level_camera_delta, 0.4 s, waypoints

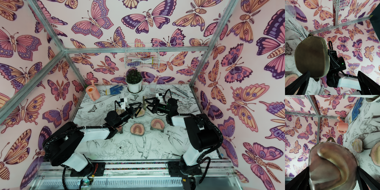R 23 610 424, -93 2 38, 6 100 7, 89. L -24 565 370, 81 -14 57, 2 -96 -27, 95. Camera 798, -1 77 64, 100 1 0

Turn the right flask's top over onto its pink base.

R501463498515503505471 L505501498499501498500
